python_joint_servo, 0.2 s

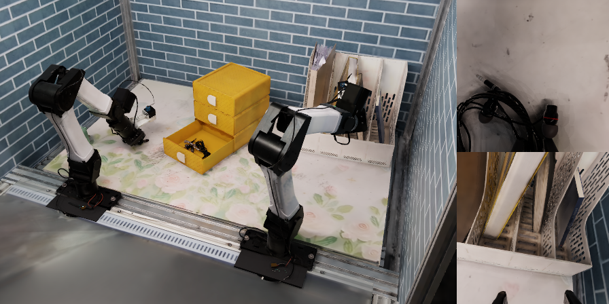R joints -21 73 51 -10 -17 -30, 384 -405 207, 86 -3 -51, 14 -94 30, 43. L joints 0 77 26 -6 2 27, 294 302 17, 54 -2 -84, -39 -89 -23, 13. Camera -777 -466 919, 75 29 -60, 36 -93 0
right.servo_j([-0.372, 1.277, 0.895, -0.171, -0.295, -0.532])
right.gripper.move(0.043)
left.servo_j([0.000, 1.351, 0.457, -0.101, 0.028, 0.477])
left.gripper.move(0.013)

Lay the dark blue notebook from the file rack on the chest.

right.servo_j([-0.465, 1.414, 0.923, 0.040, -0.382, -0.508])
right.gripper.move(0.044)
left.servo_j([0.008, 1.251, 0.506, -0.263, 0.041, 0.483])
left.gripper.move(0.000)
